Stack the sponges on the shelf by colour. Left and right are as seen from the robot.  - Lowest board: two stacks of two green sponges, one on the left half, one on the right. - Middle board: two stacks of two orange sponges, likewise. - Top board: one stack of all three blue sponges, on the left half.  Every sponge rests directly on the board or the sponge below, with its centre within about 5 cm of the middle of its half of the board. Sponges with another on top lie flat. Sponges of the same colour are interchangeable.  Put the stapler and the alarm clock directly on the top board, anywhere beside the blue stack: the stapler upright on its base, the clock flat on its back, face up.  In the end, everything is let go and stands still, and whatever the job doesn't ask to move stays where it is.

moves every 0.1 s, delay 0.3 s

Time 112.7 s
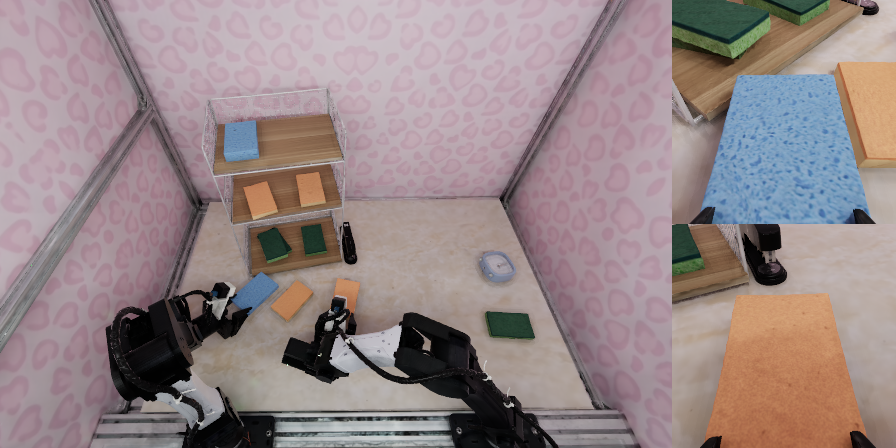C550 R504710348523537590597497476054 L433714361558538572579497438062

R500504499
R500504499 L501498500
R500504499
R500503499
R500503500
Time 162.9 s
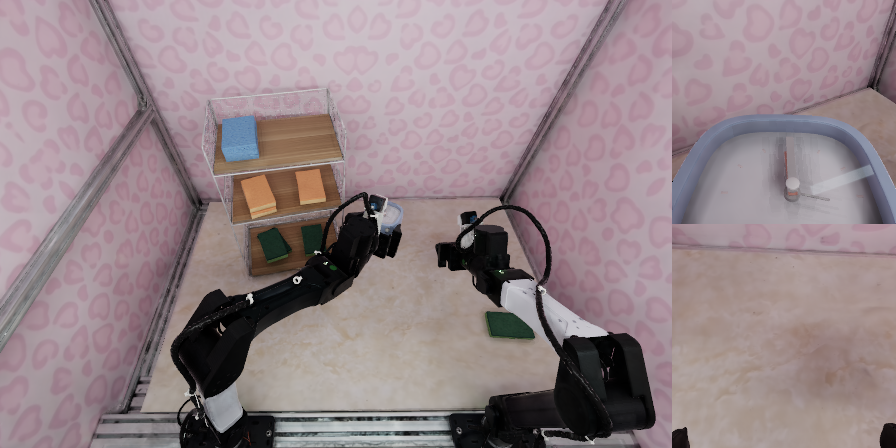C550 R582682384495556583600497509092 L526655387544523587589498455090

L449445481498485502490
L447446482498485502490
L446449484498485502490
L444452490498485503490
L444454494498486503490
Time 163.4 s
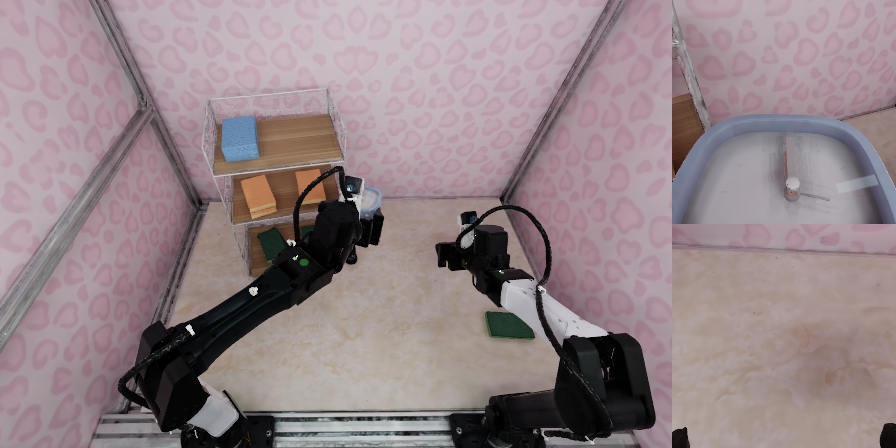C550 R582682384495556583600497509092 L510634380531523592595498469090

L448458504498487503490
L452462512498489503490
L464474523497492504490
L479491534495495506490
L493509533493499507490
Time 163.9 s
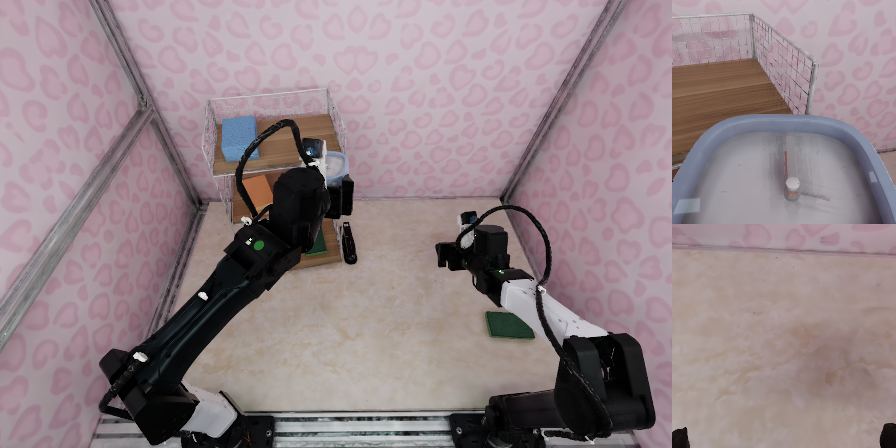C550 R582682384495556583600497509092 L490608380517517597599495484090

L502519537491501507490
L504518539492501506490
L503510543495501504490
L504513544496501504490
L505519542495501504490
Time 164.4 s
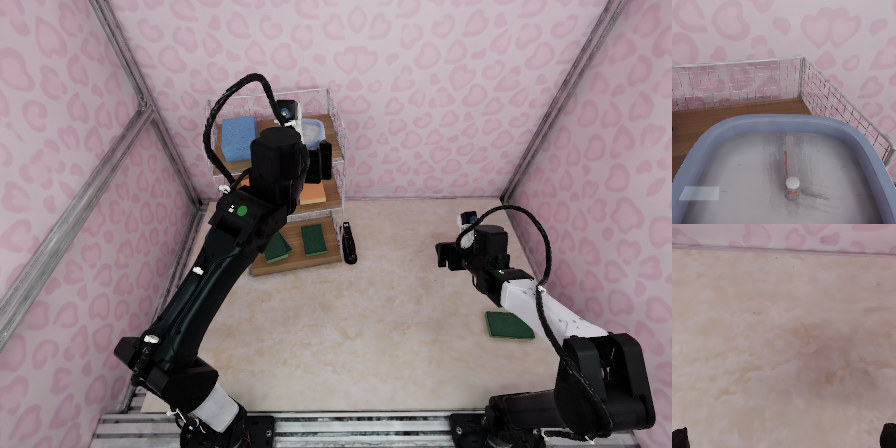C550 R582682384495556583600497509092 L481600393509516598600496492090

L506520533495502503490
L506522528495502503490
L505521522495501503490
L503516518497501502490
L503516516497500502490
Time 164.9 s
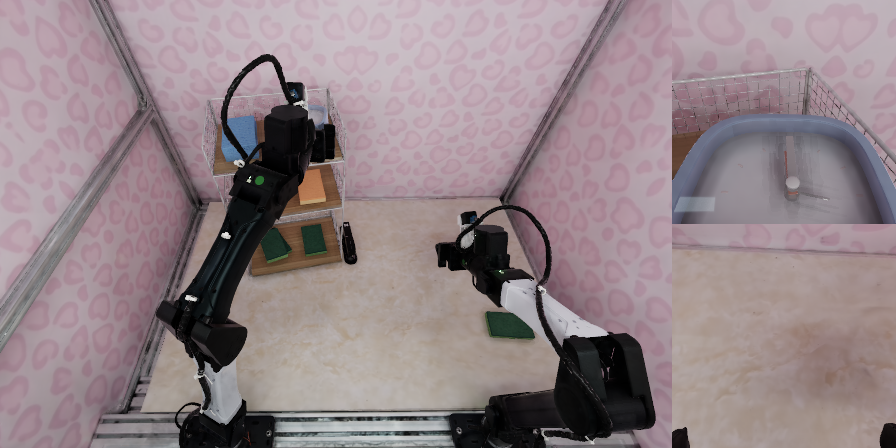C550 R582682384495556583600497509092 L483603409508518598600497492090

L502516514497500502490
L502515514
L502512511
L501509510
L501508510
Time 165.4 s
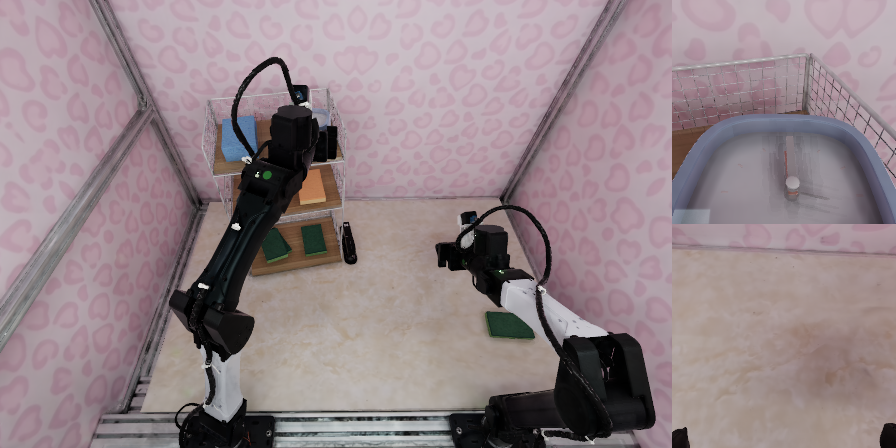C550 R582682384495556583600497509092 L484608415509521597600498491090

L501511511
L502515513
L502517513
L502518511498500502490
L502517509497500502490
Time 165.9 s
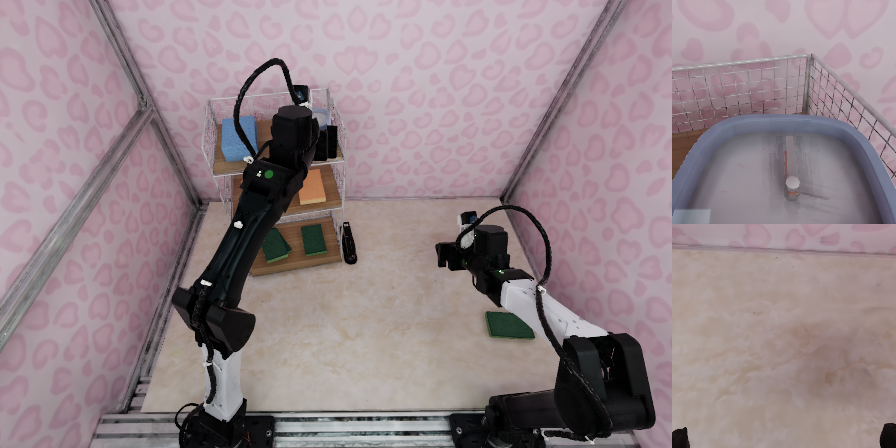C550 R582682384495556583600497509092 L484608417509519598600497491090

L502515507497500502490
L501509505
L501509505
L501508505
L500507504
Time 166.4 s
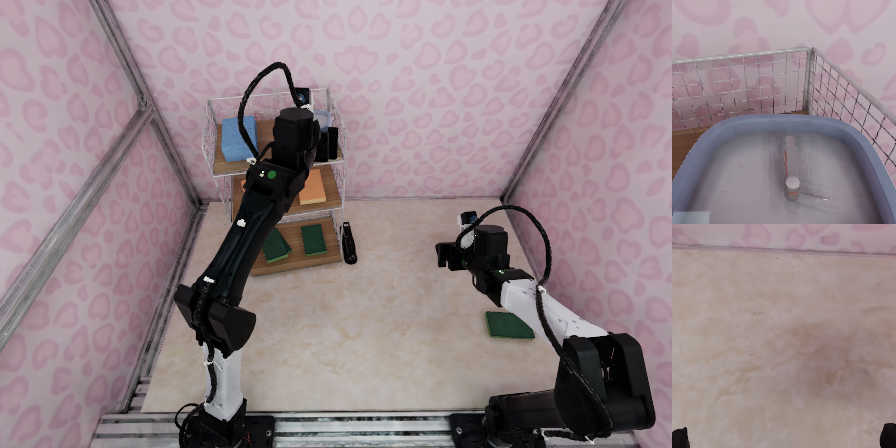C550 R582682384495556583600497509092 L485611418509520598600498491090

L500503502
L499498499
L499496498
L499497498
L499499498
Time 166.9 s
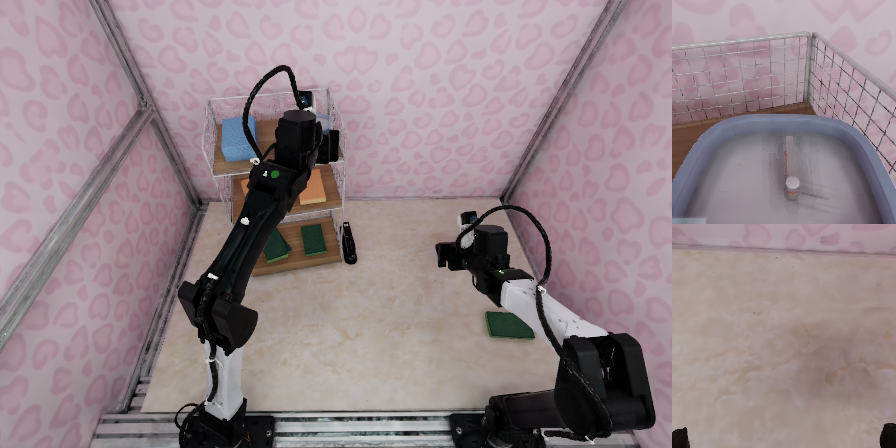C550 R582682384495556583600497509092 L485614420509522597600499491090

hold
hold
hold
hold
hold
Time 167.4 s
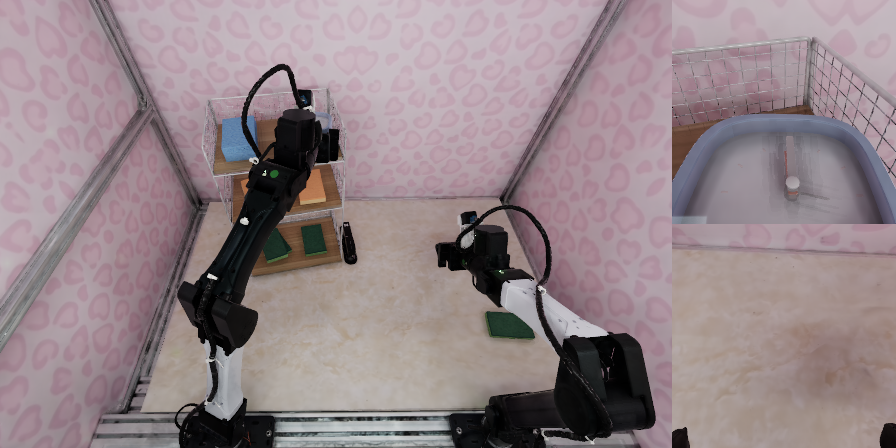C550 R582682384495556583600497509092 L485613420509522597600499491090

hold
L500498499501500500514
L500498499
hold
hold
hold
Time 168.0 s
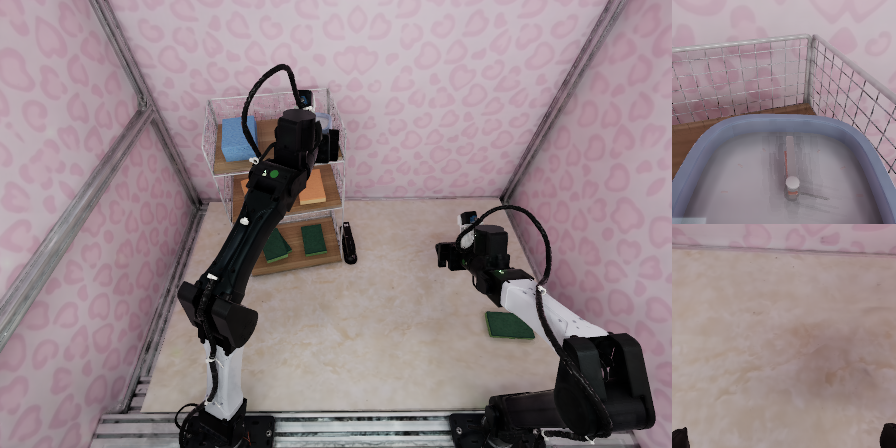C550 R582682384495556583600497509092 L485613420509522597600499491091

hold
R504504494499507500500 L500501490
R507507488499514500500 L501500482
R511511482498520500500 L500496476
R514512477498523501500 L499490474
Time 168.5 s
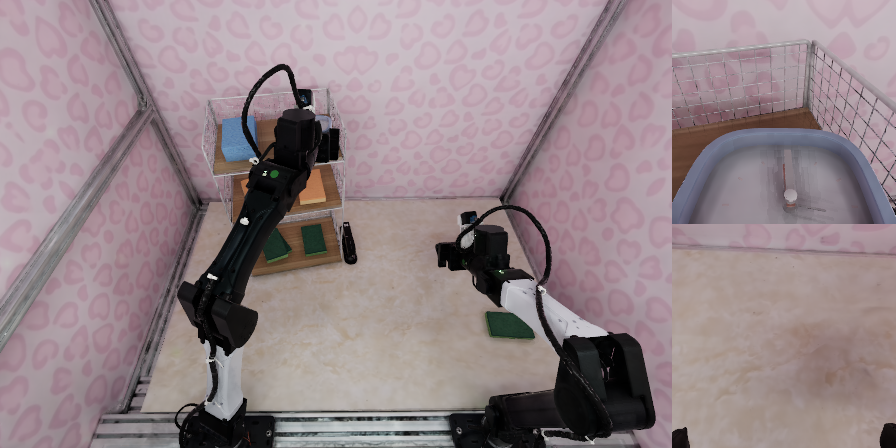C550 R582682384495556583600497508092 L485613420509521597600499491092

R519509476498526501500 L500490474
R522509475498527501500 L499494475
R523510473498528501500 L499497475
R524513471497528500500 L499499475499497500500
R524513470497528500500 L503502468498495499500
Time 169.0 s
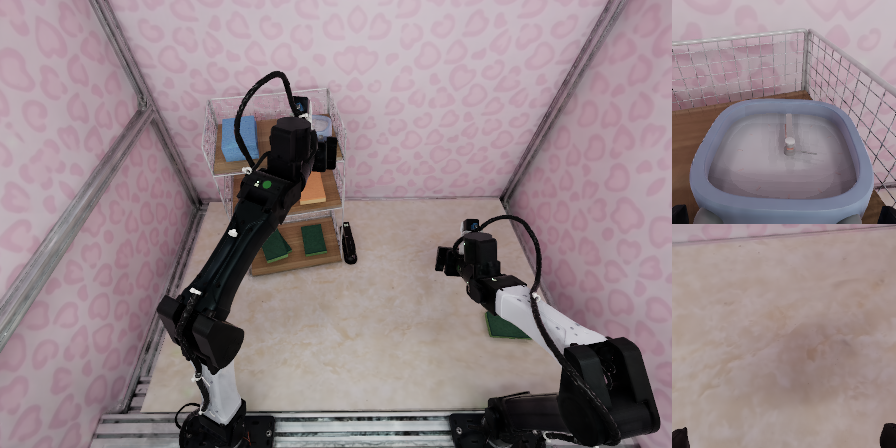C550 R584685379512558581599497487092 L484612411510521597599499490092

R524513470497528500500 L506506462496492499500
R521510475498521500500 L504510471495492499500
R521510474498521499500 L506520476494490500500
R521510474498521499500 L509533480492487500500
R517510475498518499500 L509537485491487501500
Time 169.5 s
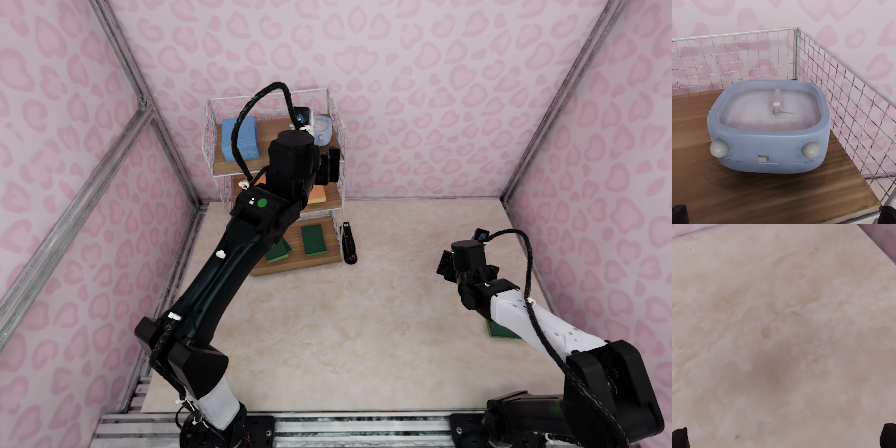C550 R589688371534559573591498459092 L486609398509520597600499491092

R517510476497517499500 L514541488492488501480
R517510477497517498500 L512543493494487501480
R517510476497518498500 L514551496494486501488
R514508480497514498500 L511541498496489500500
R514508481497514497500 L514540502498489500500
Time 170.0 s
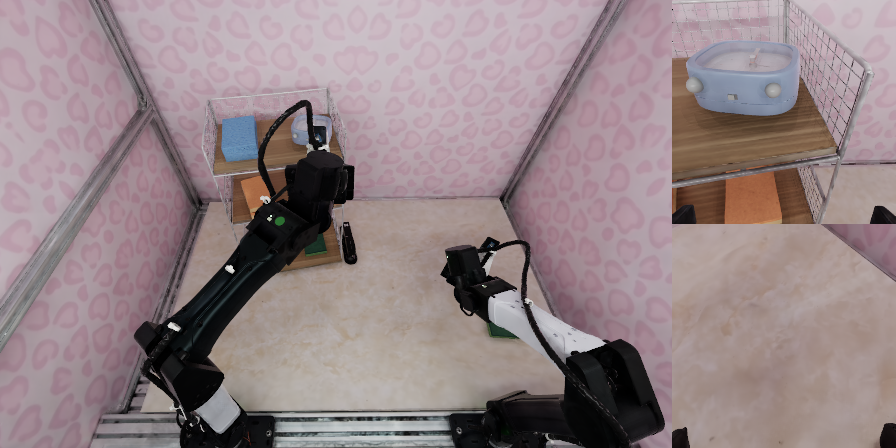C550 R593690365547560564581500441092 L491616389501525597600498499079

R514508481497515497500 L515545505498489500500
R515508480497517497500 L519553507498489501500
R513505483497514497500 L517548506497491502500
R514504483498514497500 L517548505498492502500
R515504482498515497500 L515547505500491501500
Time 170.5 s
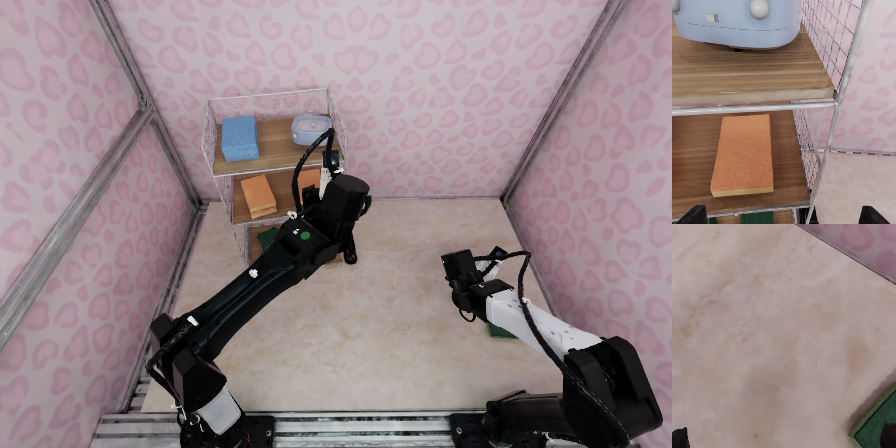C550 R596693360556562555570500428092 L496628386492527596600498509074

R516506480497517496500 L517552505500491501500
R515505482497514496500 L515547505499492502500
R515504481497514496500 L514548505499493502500
R516504480497515496500 L513548504500492502500
R517505480497516495500 L515553504501492502500
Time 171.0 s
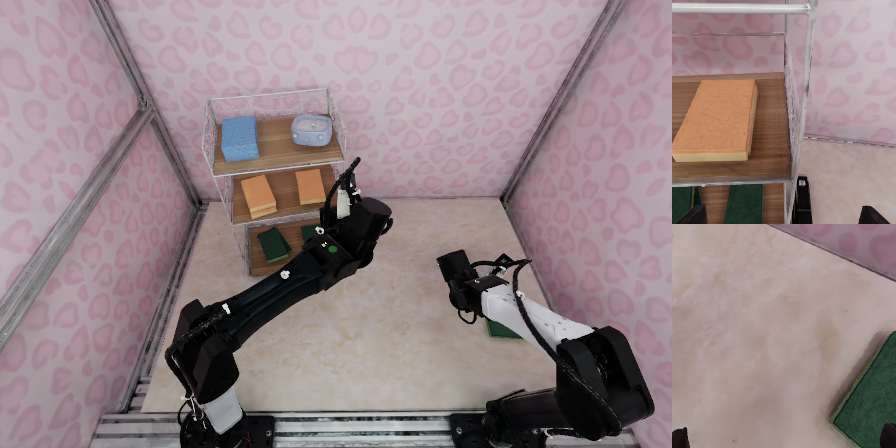C550 R599695356563563545557501418092 L503643387486527595599498515074

R515504482496514495500 L514548503500493503500
R516504480496514495500 L513551503500493503500
R517504480496515495500 L512549503500493502500
R519505478496516494500 L513554503501492502500
R518504480496514494500 L510550501500493504500
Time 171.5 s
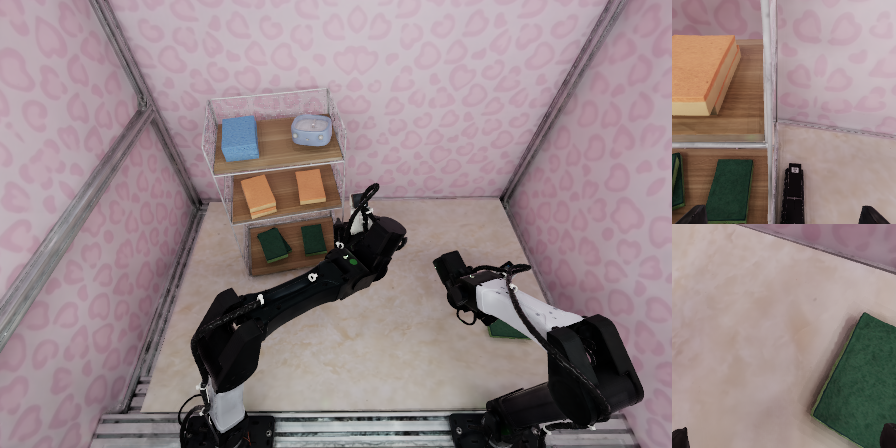C550 R600698352568564535544502410092 L508657388482526595598498519074

R518504479495514494500 L510553501499493504500
R518504480496514494500 L509553501500493504500
R518505479495516494500 L510556502500493504500
R516504480495513494500 L508550500500494504500
R516504480494513494500 L506551501500493504500
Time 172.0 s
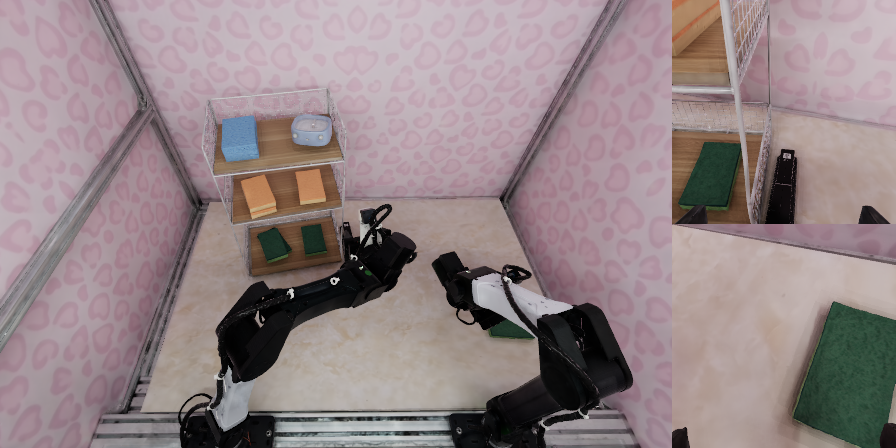C550 R603700349572565524529503404092 L514670389478525594597496524074

R516504480494513495500 L505549502500492504500
R516505480494513495500 L504551503500492504500
R515505479493512495500 L505548503500493504500
R512503481493509496500 L503533501500494503500
R511504482493508496500 L501524503501494502500
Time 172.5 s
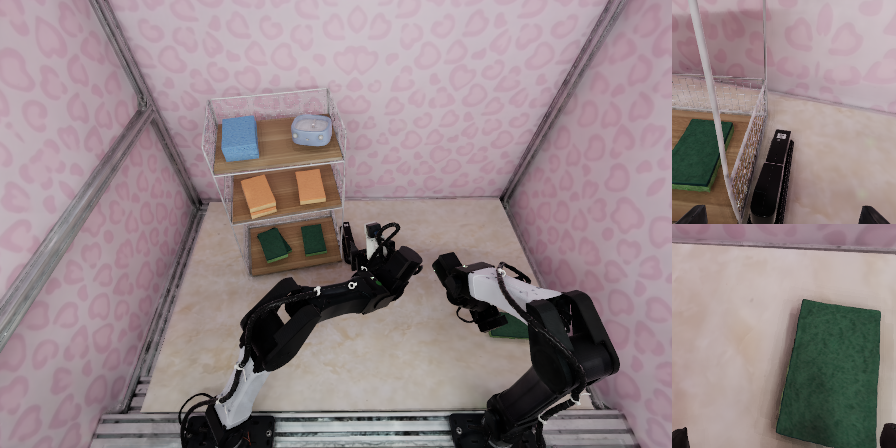C550 R605704346575565513514504401092 L517685391473523594596497528074

R511505483492508496500 L499520505501494502500
R510506482492508497500 L497523506500494503500
R509505482491508497500 L495527504499494505500
R508504482492507497500 L494527503498494506500
R508504483491506497500 L493525504498494505500
